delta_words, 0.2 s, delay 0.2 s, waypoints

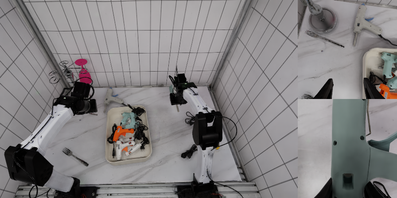R 169 762 623, -5 91 40, 99 0 11, 44. L -327 677 513, -10 83 55, 98 0 18, 51. Camera 891, 0 76 65, 100 1 0

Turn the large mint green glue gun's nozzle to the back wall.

R left 5 down 38 away 36 cw 1 close 44 L right 1 tipaway 0 open 1
